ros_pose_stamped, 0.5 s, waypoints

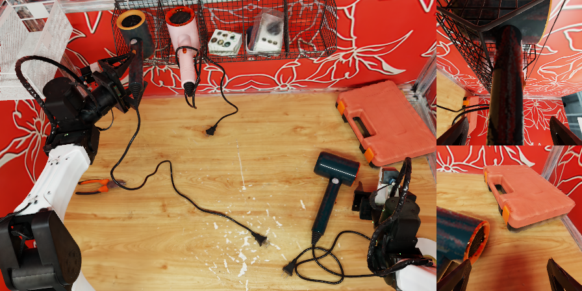R 353 -339 80, 89 -19 -41, -16 -98 13, 83. L 550 257 336, 79 -61 -1, 2 1 100, 89. Camera 14 -15 860, 52 11 -85, 4 -99 -10
right_pose: {position: {x: 0.3535, y: -0.3387, z: 0.0805}, orientation: {x: 0.840, y: -0.032, z: 0.534, w: 0.095}}
right_gripper: {position: 0.0829}
left_pose: {position: {x: 0.5499, y: 0.2572, z: 0.3356}, orientation: {x: 0.636, y: 0.319, z: 0.304, w: 0.633}}
left_gripper: {position: 0.0889}

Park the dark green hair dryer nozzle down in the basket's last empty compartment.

right_pose: {position: {x: 0.3124, y: -0.2692, z: 0.0905}, orientation: {x: 0.869, y: -0.124, z: 0.472, w: 0.086}}
right_gripper: {position: 0.0681}
left_pose: {position: {x: 0.4542, y: 0.2795, z: 0.3550}, orientation: {x: 0.628, y: 0.334, z: 0.322, w: 0.625}}
left_gripper: {position: 0.0939}
